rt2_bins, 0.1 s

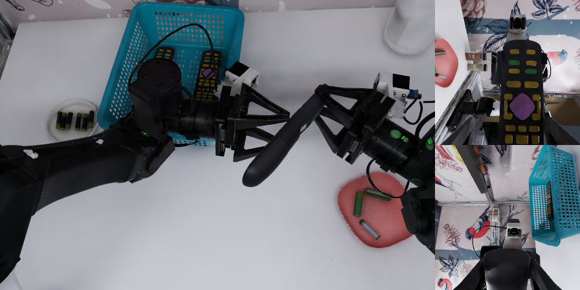R 343 -146 241, 63 78 -2, -2 0 -100, 46. L 302 -78 229, -15 -99 -2, 5 -3 100, 71. Camera 10 -15 724, 47 4 -88, 3 -100 -3

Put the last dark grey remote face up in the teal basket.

0 128 128 128 128 128 128 254 127 128 129 128 128 127 42
